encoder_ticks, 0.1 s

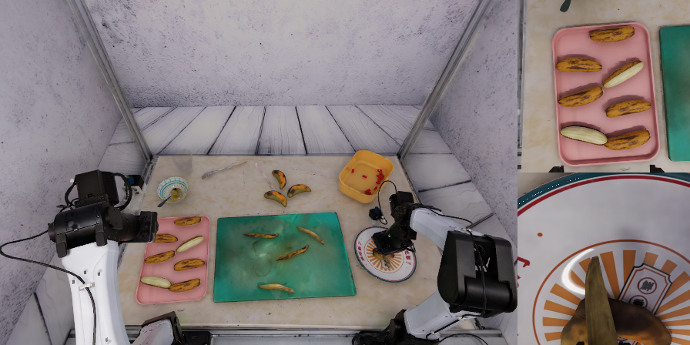R joints -8 92 52 -46 -1 -24, 271 -340 44, 8 2 -100, 26 -97 0, 15. L joints 18 62 84 -84 9 17, 206 348 305, 50 0 -87, 1 -100 0, 45. Camera -133 63 888, 66 1 -75, 0 -100 -1
1955,3098,2642,1523,2035,1779,15,2255,2751,3008,1087,2149,2236,45

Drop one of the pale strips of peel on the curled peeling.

1958,3095,2631,1529,2039,1780,12,2255,2751,3008,1087,2149,2236,45
